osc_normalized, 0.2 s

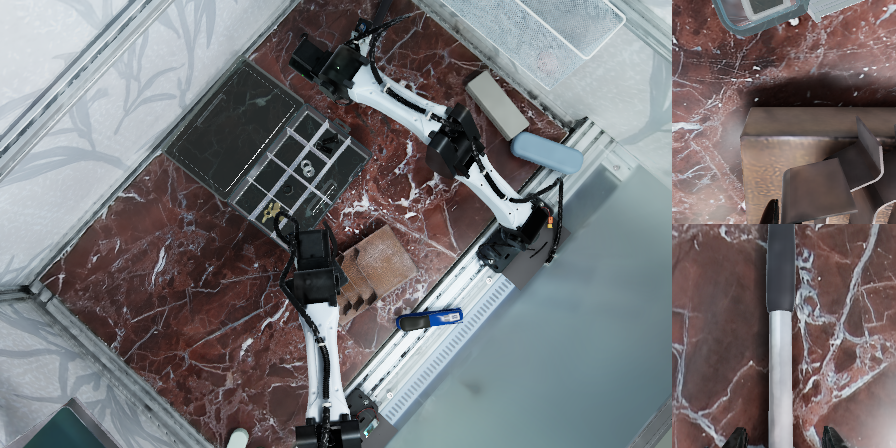R 528 -328 65, 17 -52 -84, -94 -33 1, 37. L 262 76 91, 1 0 -100, -24 -97 0, 3. Camera 265 17 1157, 5 -5 -100, -74 -67 0

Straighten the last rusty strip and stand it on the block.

[-0.002, 0.002, 0.000, 0.000, 0.000, 0.000, 0.23, -0.003, 0.002, -0.038, 0.000, 0.000, 0.000, 1.00]
